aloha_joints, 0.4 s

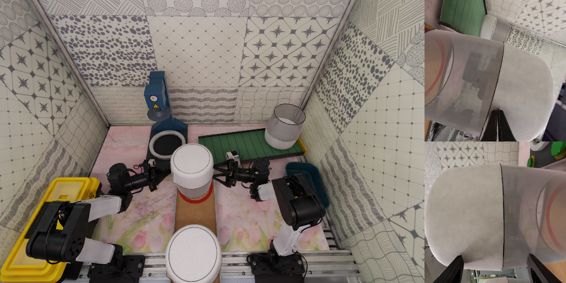R joints 12 101 34 70 -71 94, 305 -75 177, 12 99 1, -4 1 -100, 74. L joints -7 85 26 51 60 -101, 308 123 182, 39 -92 -6, 32 8 95, 3. Camera -110 -44 889, 63 -2 -77, -2 -100 1
[-0.114, 1.477, 0.448, 0.888, 1.055, -1.760, 0.04, 0.217, 1.758, 0.587, 1.214, -1.244, 1.633, 0.80]

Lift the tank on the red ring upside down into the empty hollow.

[-0.037, 1.654, 0.633, 0.795, 1.335, -1.649, 0.04, 0.331, 1.910, 0.814, 1.168, -1.154, 1.588, 0.80]
